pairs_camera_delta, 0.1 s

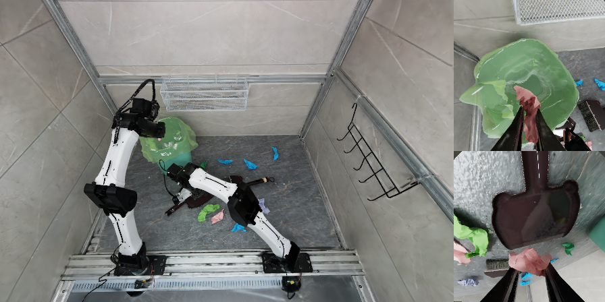R -142 194 911, 9 37 93, -57 -74 35, 35. L -311 -88 842, 4 4 100, 100 5 -4, 17. Camera 902, 0 -64 -77

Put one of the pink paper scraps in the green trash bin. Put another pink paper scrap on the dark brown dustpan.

R: position x=-9 y=+13 z=+2 rotation rx=+0.0 ry=-4.0 rz=-14.3 grip=-2 | L: position x=-2 y=-1 z=+21 rotation rx=-1.1 ry=+0.5 rz=+0.5 grip=-1
